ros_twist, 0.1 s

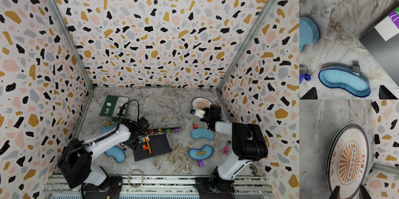R 455 -340 76, 83 -6 -56, 53 -21 82, 24. L 204 192 104, 20 26 -94, -43 -84 -33, 76. Camera -110 67 870, 64 -1 -77, 1 -100 2

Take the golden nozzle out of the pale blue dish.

right_twist: {linear: {x: -0.164, y: 0.030, z: 0.057}, angular: {x: 1.02, y: 0.45, z: -0.73}}
right_gripper: {position: 0.030}
left_twist: {linear: {x: 0.007, y: -0.301, z: 0.051}, angular: {x: -0.45, y: -1.04, z: 0.51}}
left_gripper: {position: 0.083}
